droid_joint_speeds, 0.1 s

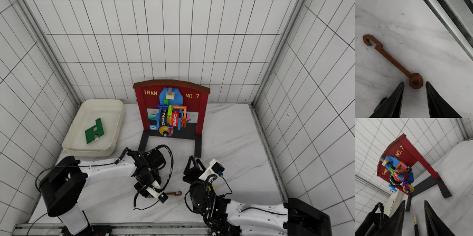R joints 68 58 14 40 65 50, 233 -136 193, 100 5 -4, 1 -70 -71, 35. L joints -51 100 61 -48 13 83, 164 45 26, -15 -18 -97, -72 70 -2, 43. Camera -120 -62 880, 64 0 -76, 0 -100 0

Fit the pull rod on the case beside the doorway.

[0.00, 0.00, 0.00, 0.00, 0.00, 0.00, 0.62, -0.01, 0.01, 0.00, -0.01, 0.00, -0.01, 0.53]
